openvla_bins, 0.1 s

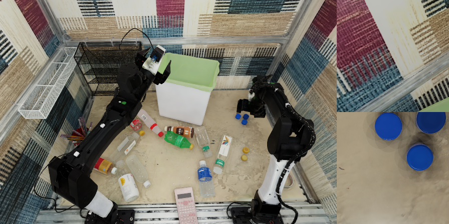R 412 9 934, 3 42 91, 97 22 -13, 87. L -35 -204 657, 42 -80 43, 85 51 14, 84. Camera 868, -2 -63 -78

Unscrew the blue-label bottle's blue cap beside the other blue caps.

123 131 126 127 127 127 241 127 129 128 128 127 126 230
